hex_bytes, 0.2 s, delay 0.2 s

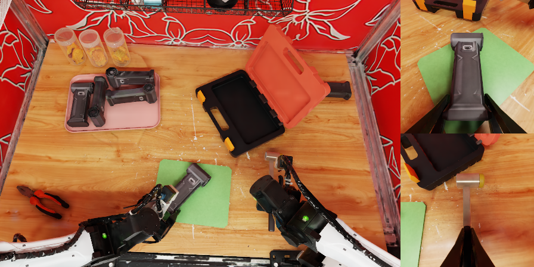R 212 795 197, 6 81 59, 99 2 -13, 12. L -75 830 152, 51 67 54, 73 0 -68, 62. Camera 852, 1 91 41, 100 -2 0

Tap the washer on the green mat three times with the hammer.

80480380680180F7F6FFF800800800800800800C48
